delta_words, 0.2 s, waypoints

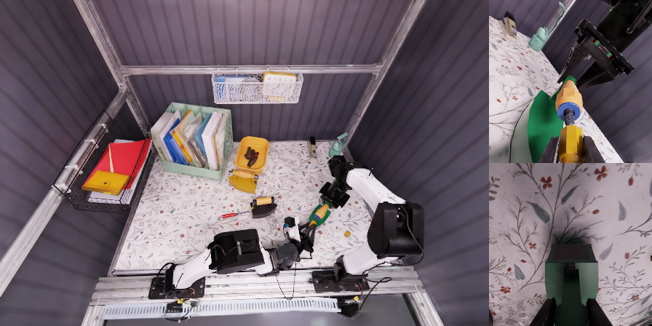R 357 781 406, 0 100 0, 72 0 -69, 24. L 264 782 307, 69 -2 73, 54 -65 -53, 19. Camera 883, 0 78 63, 100 0 0

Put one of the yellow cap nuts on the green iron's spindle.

R tipaway 0 close 9 L down 2 away 3 tipaway 0 close 7
